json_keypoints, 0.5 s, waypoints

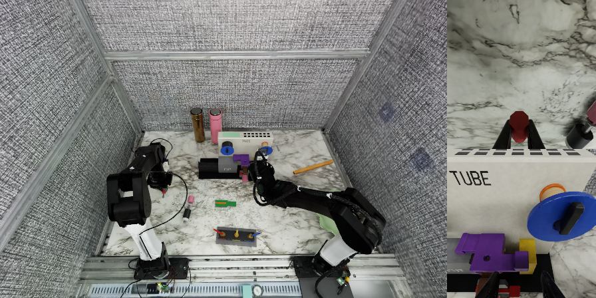R 387 -92 154, 91 -1 -42, -2 -100 -1, 41. L 313 342 64, -10 1 -100, 0 -100 -1, 16. Camera -118 64 887, 63 0 -78, -1 -100 -1
{"right": {"points": [278.0, -90.8, 203.8, 387.7, -61.8, 154.2, 386.5, -123.0, 153.5]}, "left": {"points": [324.8, 340.9, 183.6, 313.0, 323.9, 64.0, 312.9, 360.1, 64.4]}}

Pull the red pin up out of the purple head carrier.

{"right": {"points": [277.9, -91.0, 203.4, 387.5, -61.6, 153.4, 386.2, -123.9, 152.9]}, "left": {"points": [322.2, 345.7, 146.8, 300.8, 334.6, 28.8, 301.0, 354.6, 28.6]}}
